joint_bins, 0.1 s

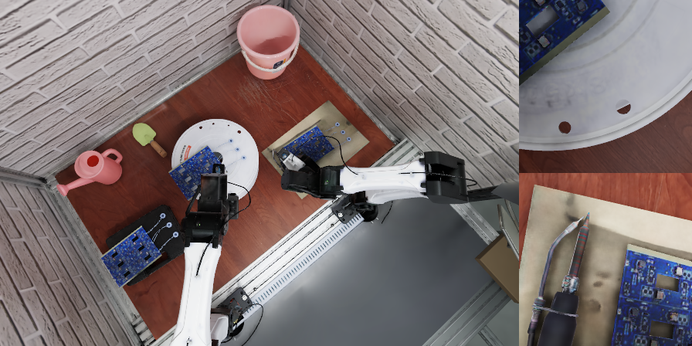R joints 46 72 33 -29 34 28, 241 -197 68, 60 -17 -78, 9 -95 28, 48. L joints -41 92 81 -60 -2 -2, 277 73 173, 26 -19 -95, -63 -78 -1, 40. Camera 145 41 918, 17 -14 -98, -63 -78 0

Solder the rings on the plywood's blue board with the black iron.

133 131 128 132 134 136 138 128 128 129 127 128 128 112
